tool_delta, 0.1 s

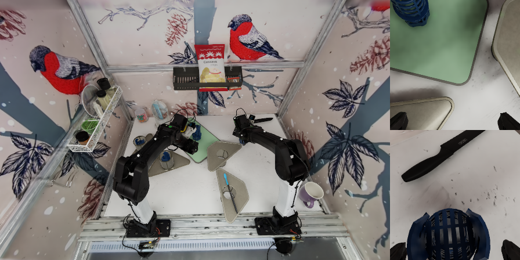R 308 778 622, 36 71 60, 86 -1 -51, 88. L -46 725 492, 35 90 27, 81 -15 -56, 88. Camera 880, -2 76 65, 100 2 0

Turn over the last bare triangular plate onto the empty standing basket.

R508499444507501497501 L500500500500500500501
